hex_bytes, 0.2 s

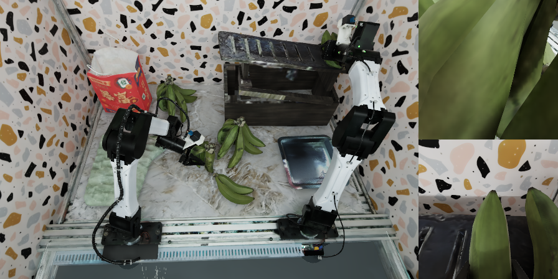R 453 527 785, -9 43 90, 99 14 4, 35. L -19 800 454, 90 33 -28, -25 -15 -96, 60. Camera 851, 0 83 56, 100 0 0

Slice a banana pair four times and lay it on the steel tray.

8267687F58348187E8B3480080080080080080069C
